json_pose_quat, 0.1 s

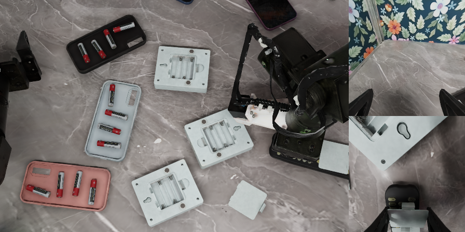R 225 -163 41, 0 -1 -100, 95 -32 1, 50. L 380 343 106, 96 17 -24, 17 -98 -2, 95. Camera 11 13 723, 35 3 -94, 1 -100 -3
{"right": {"position": [0.225, -0.163, 0.041], "rotation": [0.004, 0.812, 0.584, 0.000], "gripper": 0.050}, "left": {"position": [0.380, 0.343, 0.106], "rotation": [0.063, -0.785, -0.060, -0.613], "gripper": 0.095}}

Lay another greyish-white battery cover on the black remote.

{"right": {"position": [0.217, -0.167, 0.035], "rotation": [0.001, 0.804, 0.594, -0.003], "gripper": 0.040}, "left": {"position": [0.380, 0.343, 0.107]}}
